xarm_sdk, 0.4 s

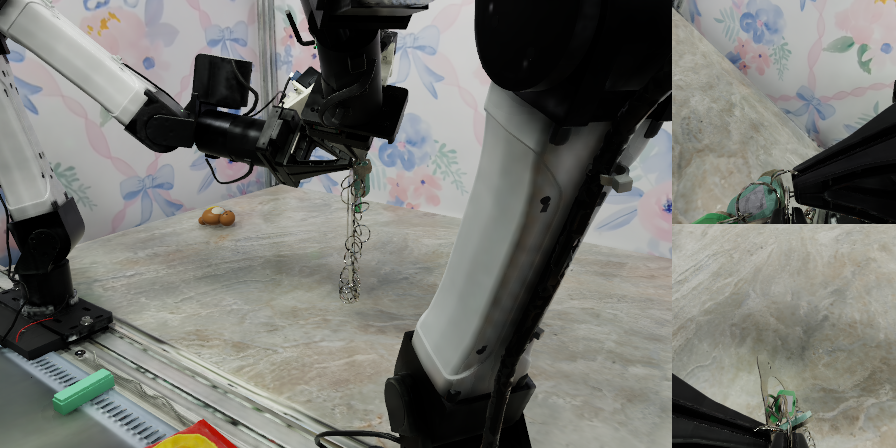R 229 -58 241, 63 35 -70, 33 -93 -17, 2. L 229 -28 224, 27 -95 -14, -73 -30 61, 2. Camera -304 -423 361, 76 57 -31, 60 -80 -1
right.set_servo_cartesian([228.9, -57.6, 240.5, -166.7, -44.1, 10.3])
right.set_gripper_position(20)
left.set_servo_cartesian([228.5, -27.9, 224.4, 102.8, -51.0, 5.7])
left.set_gripper_position(16)

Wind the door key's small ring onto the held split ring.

right.set_servo_cartesian([229.1, -57.7, 240.7, -166.7, -44.1, 10.3])
right.set_gripper_position(0)
left.set_servo_cartesian([228.5, -27.9, 224.5, 102.6, -50.9, 5.9])
left.set_gripper_position(0)
